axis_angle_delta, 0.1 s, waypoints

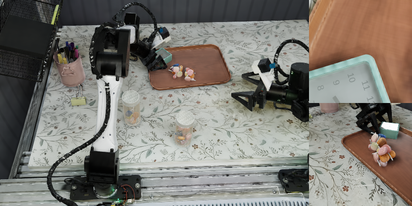R 280 -121 119, 51 83 -21, 85 -53 -1, 90. L 523 125 18, 23 -67 -71, -93 -37 4, 82. Camera -399 182 861, 64 -3 -77, -4 -100 0

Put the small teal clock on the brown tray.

right position: 0.0 0.0 0.0; rotation: -0.38 0.77 -0.51 0.4
left position: 0.1 0.6 3.7; rotation: -0.15 -0.97 0.18 2.5; gripper: 8.2
